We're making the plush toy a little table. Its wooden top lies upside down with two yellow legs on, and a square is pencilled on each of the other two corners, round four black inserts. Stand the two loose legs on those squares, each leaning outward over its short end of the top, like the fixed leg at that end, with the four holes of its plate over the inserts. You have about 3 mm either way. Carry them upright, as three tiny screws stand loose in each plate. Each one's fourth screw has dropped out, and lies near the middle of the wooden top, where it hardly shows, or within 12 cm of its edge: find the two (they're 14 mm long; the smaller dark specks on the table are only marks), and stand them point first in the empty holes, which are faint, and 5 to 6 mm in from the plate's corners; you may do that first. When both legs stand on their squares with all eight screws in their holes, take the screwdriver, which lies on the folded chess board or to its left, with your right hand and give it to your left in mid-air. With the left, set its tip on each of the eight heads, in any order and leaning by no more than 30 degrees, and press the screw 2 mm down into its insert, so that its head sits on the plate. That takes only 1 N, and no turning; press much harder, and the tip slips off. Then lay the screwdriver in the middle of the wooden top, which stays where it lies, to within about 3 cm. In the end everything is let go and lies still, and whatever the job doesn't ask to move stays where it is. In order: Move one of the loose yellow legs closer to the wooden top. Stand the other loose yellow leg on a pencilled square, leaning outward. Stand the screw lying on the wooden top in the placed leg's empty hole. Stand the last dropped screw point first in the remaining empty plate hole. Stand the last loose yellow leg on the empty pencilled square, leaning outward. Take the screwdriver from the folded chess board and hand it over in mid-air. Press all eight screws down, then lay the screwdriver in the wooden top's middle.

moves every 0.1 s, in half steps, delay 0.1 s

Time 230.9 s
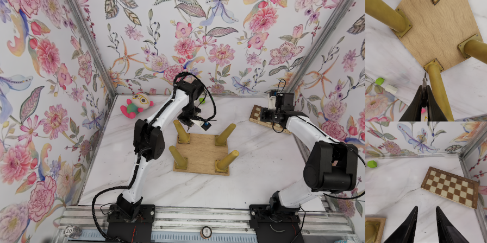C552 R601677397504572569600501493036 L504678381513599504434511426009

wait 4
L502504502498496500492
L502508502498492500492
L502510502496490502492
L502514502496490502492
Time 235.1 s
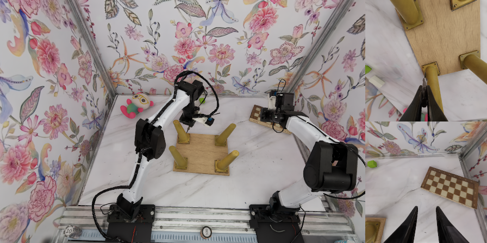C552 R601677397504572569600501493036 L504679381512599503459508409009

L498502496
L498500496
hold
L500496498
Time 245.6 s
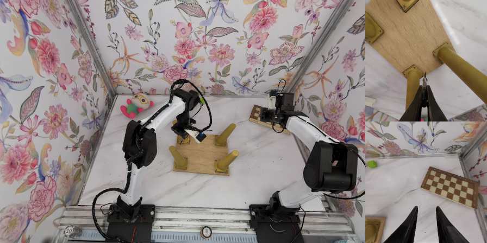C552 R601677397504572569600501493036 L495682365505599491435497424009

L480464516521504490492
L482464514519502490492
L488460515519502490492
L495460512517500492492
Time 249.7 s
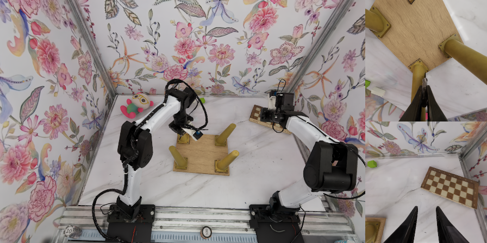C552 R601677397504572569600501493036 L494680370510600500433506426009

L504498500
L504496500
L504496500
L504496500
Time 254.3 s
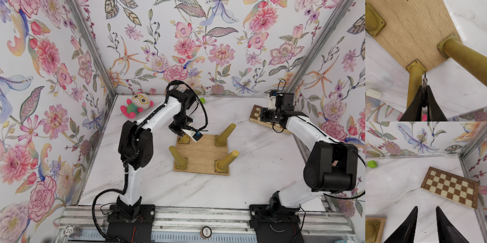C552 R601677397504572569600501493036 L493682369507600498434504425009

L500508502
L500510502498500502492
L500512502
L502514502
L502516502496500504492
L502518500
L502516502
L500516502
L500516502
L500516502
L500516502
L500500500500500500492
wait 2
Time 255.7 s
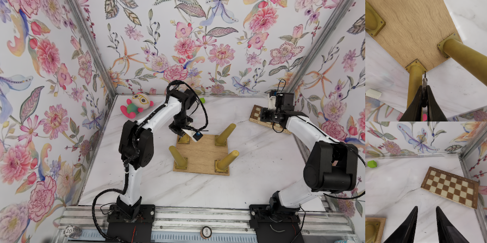C552 R601677397504572569600501493036 L493682369507600498434503425009

hold
L498486498504500498492
L498472498509500495492
L497464494511500493492
L495458491511500493492
L491456485509498493492
L488456481507496495492
L495460467496490496492
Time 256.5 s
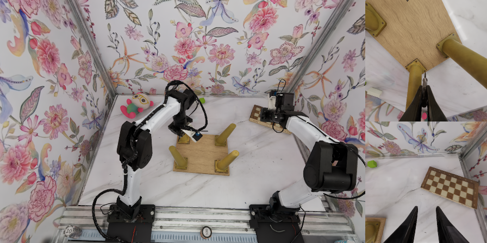C552 R601677397504572569600501493036 L492681368507600499434504425009

L502462458488486497492
L532464465483482488492
L561460478484480478492
L572468503493484475492
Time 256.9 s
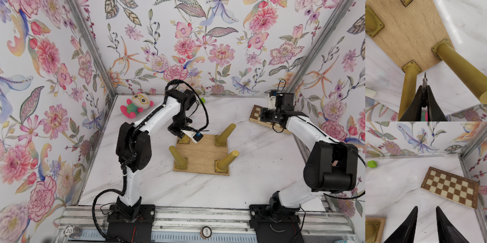C552 R601677397504572569600501493036 L493678365508600496439501421009

L565480513498486478492
L552486517502490482492
L539482516504492484492
L532482523509496489492
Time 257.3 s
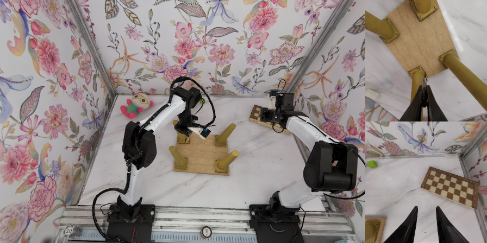C552 R601677397504572569600501493036 L501678366514599494444503417009

L523484527513496493492
L521488528515498495492
L516488524512498497492
L512492517508500497492
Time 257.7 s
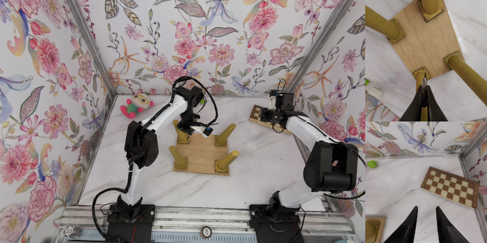C552 R601677397504572569600501493036 L503678369515599497446506416009

L511494511504500496492
L509494507
L509496507502502496492
L509498507502502496492
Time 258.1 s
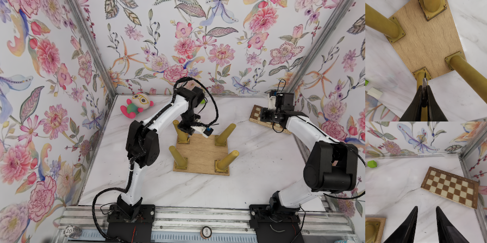C552 R601677397504572569600501493036 L503680369514599497446505416009

L509500507
L509496507
L509490507
L508488505
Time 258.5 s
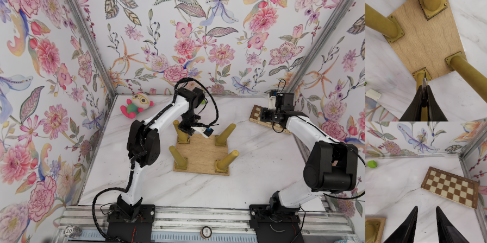C552 R601677397504572569600501493036 L504681370513599496446504416009

L508488505
L508488505
L508488503
L506490503
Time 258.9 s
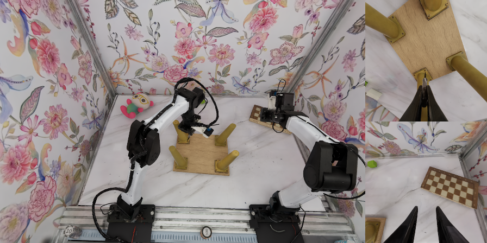C552 R601677397504572569600501493036 L504681370514599497446505416009

L506490501
L504492500
L502492500
L502494498
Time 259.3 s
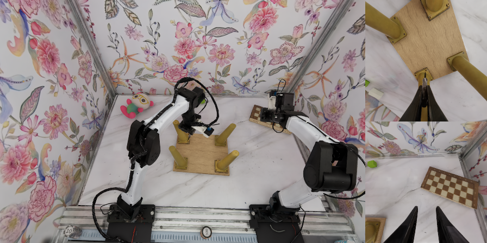C552 R601677397504572569600501493036 L504680370515599498446506416009

L502494498
L500494498
L500494498
L500496498
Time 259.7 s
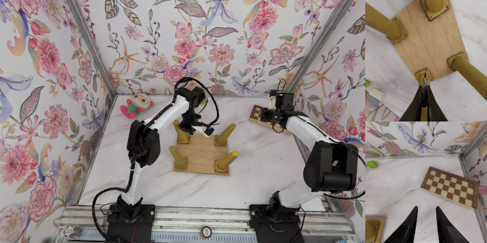C552 R601677397504572569600501493036 L505680370515599498445507416009

L500496500
L498496500
hold
hold
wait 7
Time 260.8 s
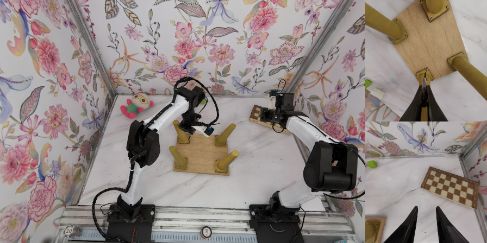C552 R601677397504572569600501493036 L505680370516599498445507417009

hold
L500502498
hold
L500504498498500502492
L498504498
L498506498
L498506498
L498508498
L498508498
L500508498
L498508498
L498508498
L498508498
L498508498
L498508498
L500508498
L500506500
L500504500
L500504500
L500504500
L500504500
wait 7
L500504500498500502492
L498506498
L498508498
L498510498496500504492
L498512498
L498514500
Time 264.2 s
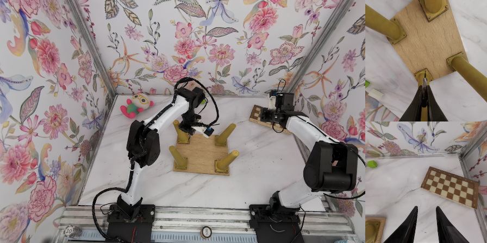C552 R601677397504572569600501493036 L505681370515599497445506417009

L498512500
L498512500496500504492
L498514500
L498514500496498504492
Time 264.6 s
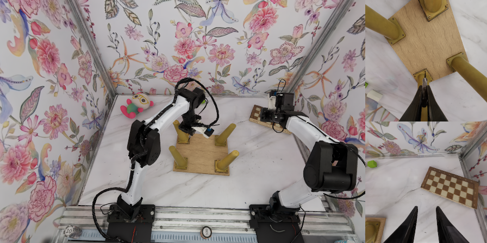C552 R601677397504572569600501493036 L505682370514599496445505417009

L498514500496498504492
L498516500496500504492
L498516500496500504492
L498516500496500504492
L498516500496500504492
L498516500496500504492
L500500500500500500492
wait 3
L500486498504500498492
L502472498507500495492
L503464494509500495492
L505458492511500493492
L507454491511498493492
L507454491511494493492
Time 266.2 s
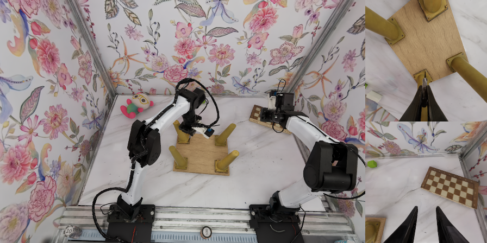C552 R601677397504572569600501493036 L505682369514599496445505417009

L516452478509488495492
L524452462508484497492
L538452442506484499492
L541454430504482498492
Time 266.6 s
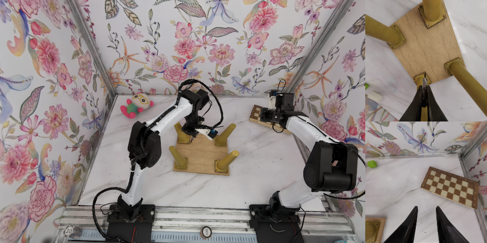C552 R601677397504572569600501493036 L510680364515599497447505415009

L537456435504482498492
L533460437502482498492
L533460437502482498492
L531462437500482496492
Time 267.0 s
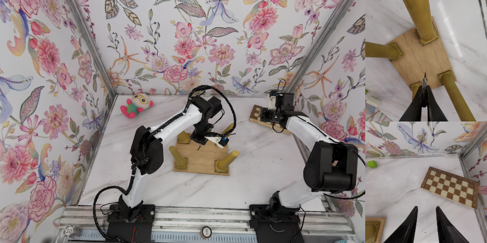C552 R601677397504572569600501493036 L519678352514599496450503413009

L533460433500482496492
L535460431501482494492
L537460435503482492492
L541460436503482490492
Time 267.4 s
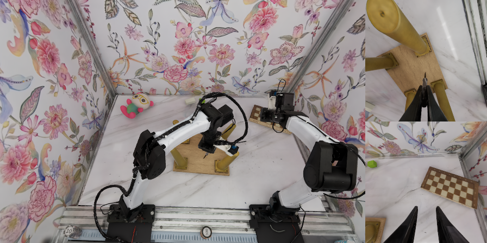C552 R601677397504572569600501493036 L525678342513599494453501412009

L545460438505482488492
L544460444505482486492
L553462449510484483492
L561462454512486479492
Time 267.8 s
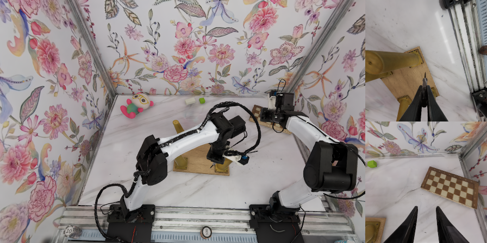C552 R601677397504572569600501493036 L533677330514599493457499410009

L562462462514486477492
L566468481520490478492
L564472499526492479492
L561474510528494481492
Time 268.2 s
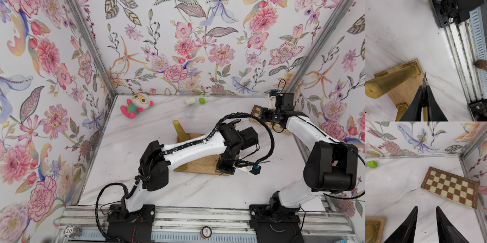C552 R601677397504572569600501493036 L541677322519598497458505409009

L559478516526494483492
L551484527526494487492
L541488534525496491492
L532488538525496494492
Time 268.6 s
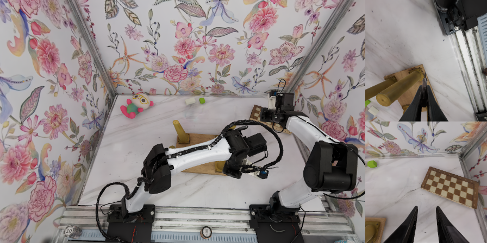C552 R601677397504572569600501493036 L548678321522597506458515411009

L525480533521496492492
L520480520513498493492
L515484512507500493492
L515486508505500492492
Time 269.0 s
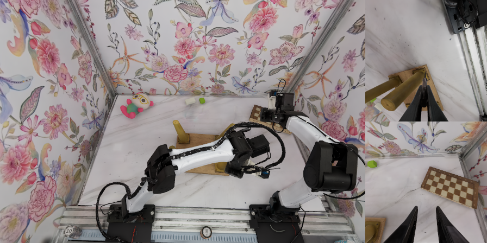C552 R601677397504572569600501493036 L550679323521597511458519411009

L513490507505500494492
L513494509504498496492
L513492507505500494492
L513488507505500494492
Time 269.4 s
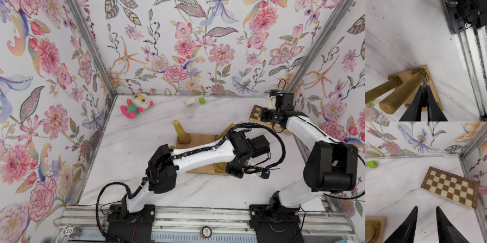C552 R601677397504572569600501493036 L550681323520597510458518411009

L511480507505500492492
L511478509505500492492
L511478509505500492492
L511478507505500492492
L511482507505498492492
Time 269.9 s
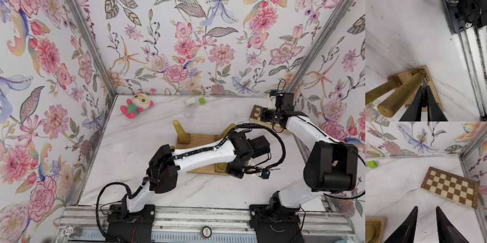C552 R601677397504572569600501493036 L551681324521597510458518411009

L507486507505498494492
L505490507
L504490504
L504490504
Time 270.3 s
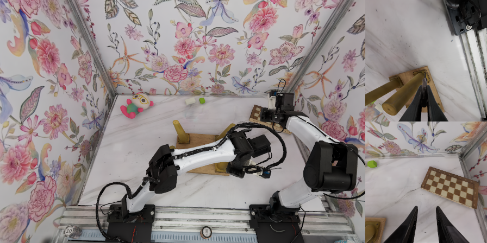C552 R601677397504572569600501493036 L551680324522597511458519411009

L502490502
L502492500
L500494500
L500496500
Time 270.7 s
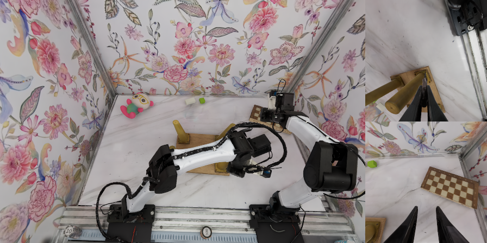C552 R601677397504572569600501493036 L552679324523597512459521411009

L498496498
L500496498
L498496498
L498496500
L498496500
L498496500
L498496500
L498496500
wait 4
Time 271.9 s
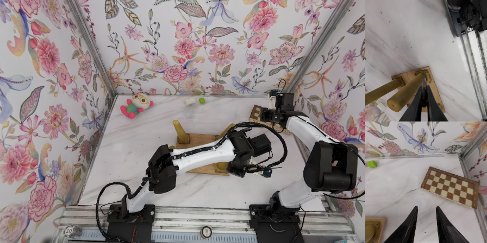C552 R601677397504572569600501493036 L552679324524596512459521411009

hold
L496506504
L495508508500498502492
L493510511
L491514513498498504492
L491514511
L493514511
L493514509
L493516507
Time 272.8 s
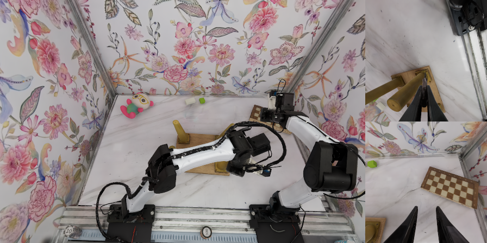C552 R601677397504572569600501493036 L552679325523596512459521411009

L493518507
L495518506499498506492
L495514508
L497512508
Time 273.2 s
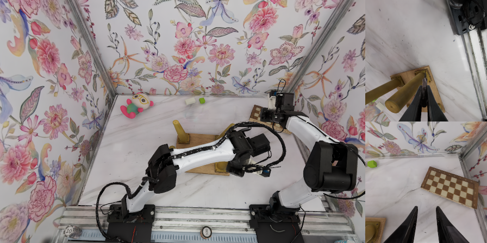C552 R601677397504572569600501493036 L551680325523597512459521411009

L497512506
L497512506
L497512506
L497512506
L497512506
L500512504
L500512500
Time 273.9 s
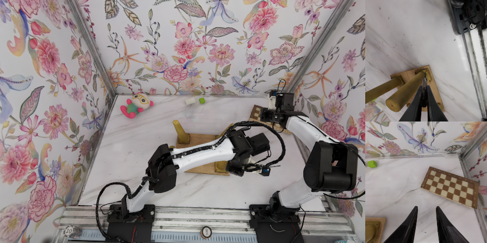C552 R601677397504572569600501493036 L551680326522597512460521411009

L500508498
hold
hold
hold
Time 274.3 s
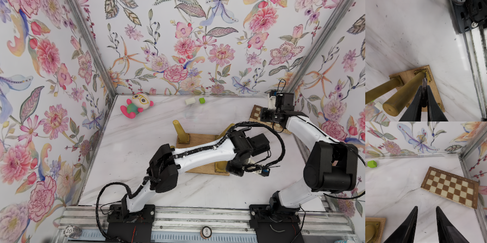C552 R601677397504572569600501493036 L551681326521597512460520411009

L500502498
L500506498
L500508498
L500510498498502502492
L500512498
L500514500
L500514500
L500516500500500504492
L500518500
L500518500
L500516500
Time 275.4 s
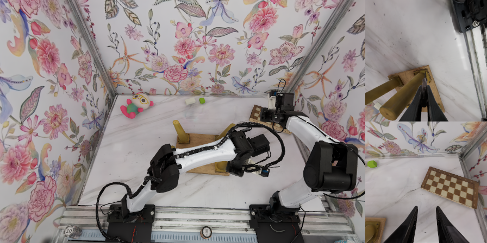C552 R601677397504572569600501493036 L551682326520597512460519411009

L500516498498502504492
L500516498
L500516498
L500514500
L500514500
L498514500
L500500500500500500492
hold
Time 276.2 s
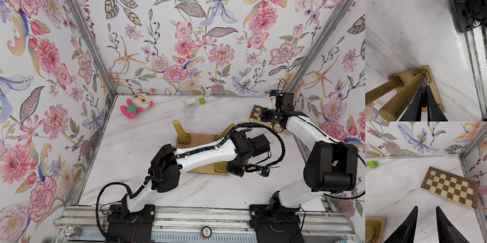C552 R601677397504572569600501493036 L551682326520597512460519410009

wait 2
L500484498500500496492
L500470498503500492492
L501462494503500492492
L501456490503500490492
L504454484501500488492
L504452476499500488492
L491452467487496489492
L480450458475496489492
L455450465470492495492
L436450481472488501492
L432450513484486498492
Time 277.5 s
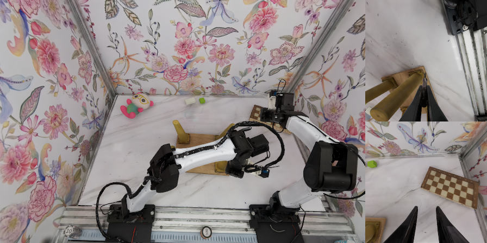C552 R601677397504572569600501493036 L549682323519598504461511408009

L441450530493486493492
L459454524497490490492
L478456520502496484492
L490460517502500482492
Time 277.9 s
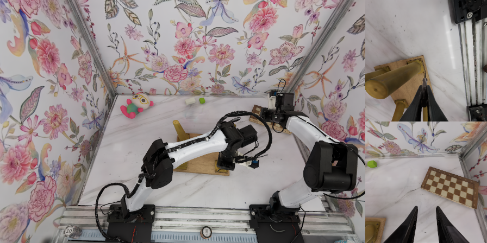C552 R601677397504572569600501493036 L540680329516599501470506405009

L494464517504502480492
L501460514504502480492
L502464504502502484492
L503466494501502488492
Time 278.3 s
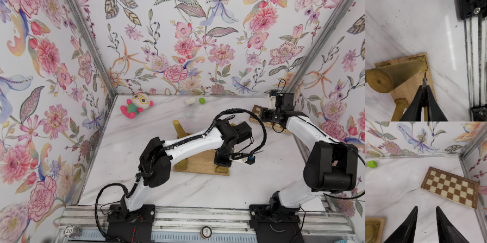C552 R601677397504572569600501493036 L538681332517598501471506404009

L499470490499502490492
L499476490499502492492
L499482490499502494492
L501482492499502494492
L501482492499502494492
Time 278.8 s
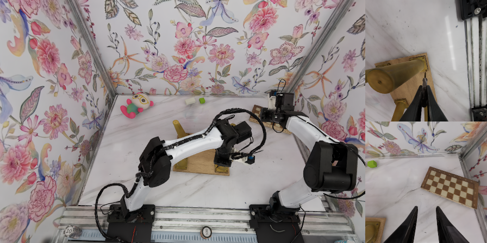C552 R601677397504572569600501493036 L538682332517598501471506404009

L501482492499502494492
L501482492499502494492
L501482492499502494492
L501482492499502494492
L501482494
L500482496
L500482496
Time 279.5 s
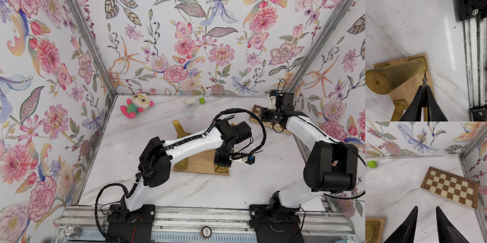C552 R601677397504572569600501493036 L539681331518598500471505404009

L500486498
L500494500
hold
L500504502
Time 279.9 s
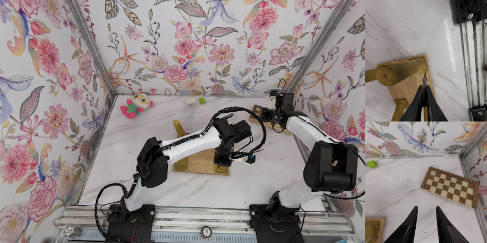C552 R601677397504572569600501493036 L538679331520598500471506405009

L500504502
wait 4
L502504502
L504508502
L504508502
L504510502
L502512502498500504492
L502512500
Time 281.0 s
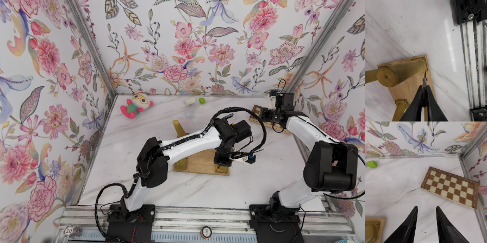C552 R601677397504572569600501493036 L539679331521598500470507405009

L502514500
L502516500
L502516500
L502514500
L502514500
L502516500
L502514500
L502508500
hold
L500496500
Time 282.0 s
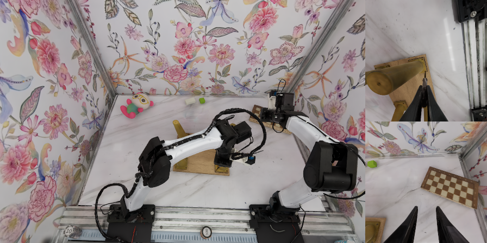C552 R601677397504572569600501493036 L539681331519598499470505405009

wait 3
L500500500
L500502500
L500504500500500502492
L500506500
L500508500
L500510500
L500512500500500504492
L500514500
L500516500
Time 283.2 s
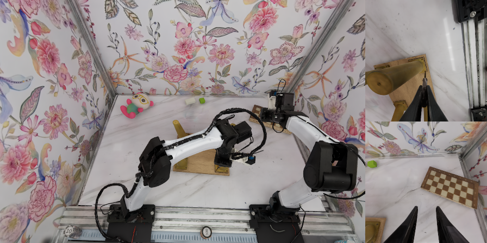C552 R601677397504572569600501493036 L539681331519598499470505405009

L500516500
L500518500498500504492
L500522500
L500522500
L500520500
L500520500
L500520500
L500500500500500500492
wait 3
L498486500502500496492
L498472498503500492492
L494466497505500490492
L492458495505500488492
L487456493505498488492
L483452490505498490492
